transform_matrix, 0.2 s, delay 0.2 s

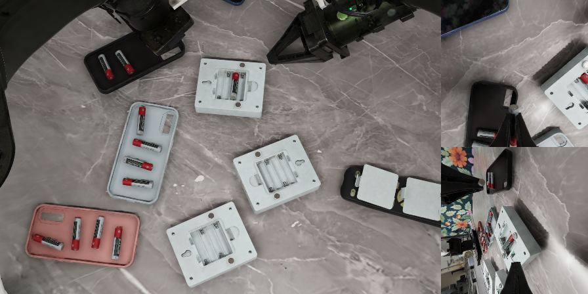R 403 -44 56, -17 83 -53, 27 -48 -84, 0. L 432 109 67, 19 -20 -96, -76 -65 -2, 9. Camera 11 13 723, 35 3 -94, 1 -100 -3
right matrix: 0.946 0.273 -0.175 0.403 0.291 -0.476 0.830 -0.044 0.143 -0.836 -0.530 0.056; gripper: 0.000
left matrix: 0.616 -0.763 0.194 0.432 -0.738 -0.646 -0.196 0.109 0.275 -0.022 -0.961 0.067; gripper: 0.009

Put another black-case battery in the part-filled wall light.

right matrix: 0.946 0.274 -0.174 0.403 0.290 -0.475 0.830 -0.044 0.145 -0.836 -0.529 0.056
left matrix: 0.803 -0.445 0.396 0.404 -0.425 -0.894 -0.142 0.054 0.417 -0.054 -0.907 0.093; gripper: 0.003
